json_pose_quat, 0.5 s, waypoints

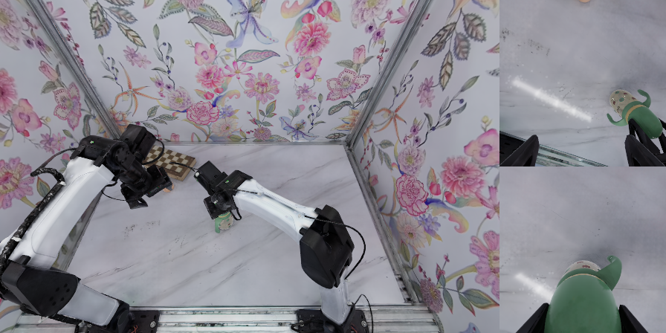R 321 32 132, 35 20 -92, 51 -86 1, 58. L 299 211 235, 19 -8 -98, 56 -81 18, 76. Camera -62 -63 798, 64 0 -77, 0 -100 0
{"right": {"position": [0.321, 0.032, 0.132], "rotation": [0.051, -0.944, -0.259, -0.197], "gripper": 0.058}, "left": {"position": [0.299, 0.211, 0.235], "rotation": [0.070, 0.947, 0.303, 0.080], "gripper": 0.076}}

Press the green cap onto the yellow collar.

{"right": {"position": [0.321, 0.030, 0.130], "rotation": [0.050, -0.946, -0.254, -0.193], "gripper": 0.082}, "left": {"rotation": [0.071, 0.947, 0.304, 0.078]}}
